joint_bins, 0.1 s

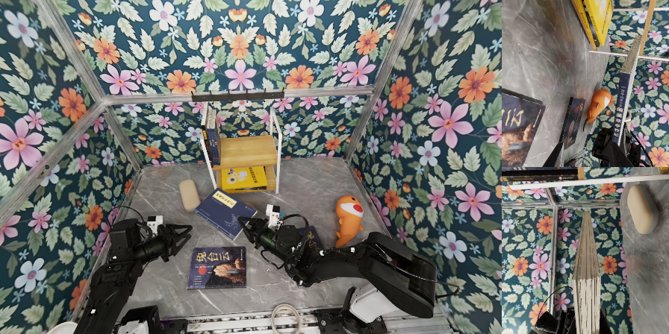R joints 52 86 26 60 2 90, 264 20 198, 64 77 -2, -1 -2 -100, 8. L joints 5 43 28 -21 48 -65, 240 199 186, 59 -69 -41, 30 -29 91, 36. Camera -99 0 821, 70 -3 -71, -6 -100 -2

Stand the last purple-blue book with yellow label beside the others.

123 123 128 126 129 128 0 121 128 119 155 123 114 118
